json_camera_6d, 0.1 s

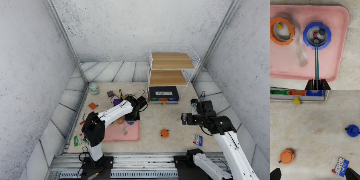R 344 175 713, 0 14 99, 100 -1 0, 93. L -27 224 828, -8 61 79, 100 1 10, 10. Camera 890, 0 -66 -75
{"right": {"position": [0.344, 0.175, 0.713], "rotation": [-0.006, -0.990, 0.142, 1.000, -0.006, -0.003], "gripper": 0.093}, "left": {"position": [-0.027, 0.224, 0.828], "rotation": [-0.051, -0.796, 0.604, 0.995, 0.011, 0.098], "gripper": 0.010}}

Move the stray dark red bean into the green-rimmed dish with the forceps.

{"right": {"position": [0.344, 0.176, 0.713], "rotation": [-0.006, -0.990, 0.143, 1.000, -0.006, -0.004], "gripper": 0.093}, "left": {"position": [-0.031, 0.218, 0.831], "rotation": [0.201, -0.716, 0.669, 0.977, 0.193, -0.087], "gripper": 0.006}}
